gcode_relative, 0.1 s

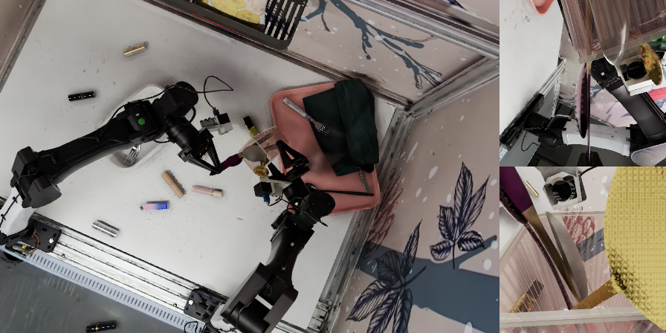R 456 -260 150, 59 80 -9, 59 -35 73, 67. L 361 -151 196, -38 -90 -22, 25 -33 91, 1. Camera 321 -254 1115, 8 4 -100, 39 -92 0

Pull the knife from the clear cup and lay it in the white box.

T1 G91 G1 X0.0 Y0.0 Z0.0 A0.0 B0.0 C0.0 S26.7
T2 G91 G1 X-6.3 Y4.6 Z4.7 A-0.2 B-0.4 C0.0 S0.0
